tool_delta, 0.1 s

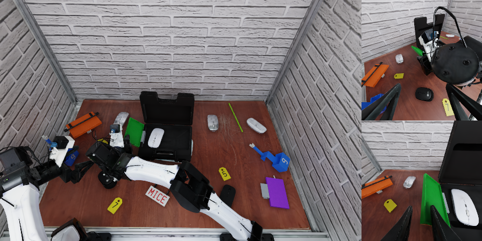R -235 724 493, -1 32 95, 100 0 1, 35. L -337 637 356, 56 41 72, 78 1 -62, 90. Camera 881, 1 77 63, 100 -2 0

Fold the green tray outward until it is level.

R499500500500500499501 L516477475500501500501
